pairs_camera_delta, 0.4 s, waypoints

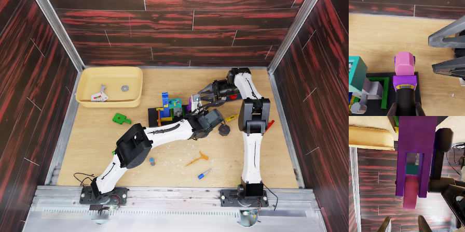R 126 -97 998, -97 20 16, 11 89 -44, 29. L 94 -31 994, -9 -51 86, 99 -11 4, 20. Camera 981, -1 -49 -87

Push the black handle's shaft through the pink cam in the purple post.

R: position x=+0 y=+4 z=-6 rotation rx=-3.8 ry=+0.0 rz=+0.3 | L: position x=-6 y=-13 z=+1 rotation rx=+0.2 ry=-0.9 rz=-1.2 grip=-4
